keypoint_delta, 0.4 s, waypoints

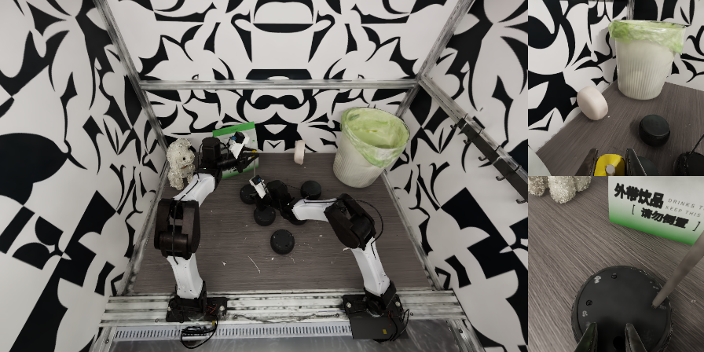R -27 842 567, -65 50 57, 66 0 75, 22. L -23 632 621, 87 13 48, 48 -1 -88, 22. Camera 898, 2 78 63, 100 -2 0

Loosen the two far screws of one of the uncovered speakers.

R502508499507510498501511491 L515520469435506595445506546
